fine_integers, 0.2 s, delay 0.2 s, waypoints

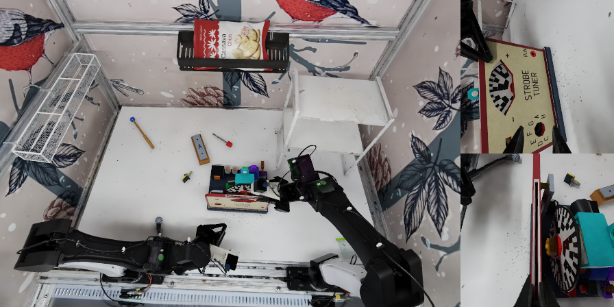R 218 -108 156, 10 71 -69, 99 -2 12, 9. L 118 15 125, 64 -59 -48, -50 15 -85, 26. Camera -108 -19 932, 54 2 -84, 4 -100 0
21758,-10797,15648,-17650,-18181,-8713,896,11757,1464,12453,-12536,21347,-13997,2620

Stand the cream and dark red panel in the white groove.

23164,-10943,15448,-17684,-17307,-7190,0,11741,1490,12406,-12533,21229,-13964,2564
